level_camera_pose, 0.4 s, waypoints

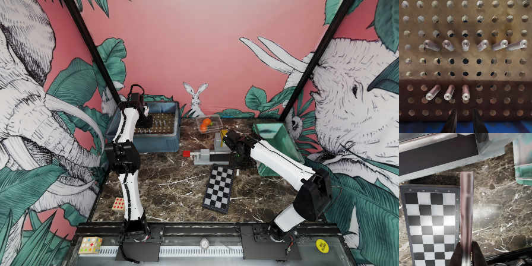R 195 720 381, 10 98 15, 97 -6 -24, 11. L -307 710 637, -1 94 35, 100 0 2, 19. Camera 879, 0 77 64, 100 0 0
R549680345510598515597494476011 L423677409499594535600500502019

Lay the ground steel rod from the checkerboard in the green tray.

R584669370526594520596474494000 L423678409499594535600500502020
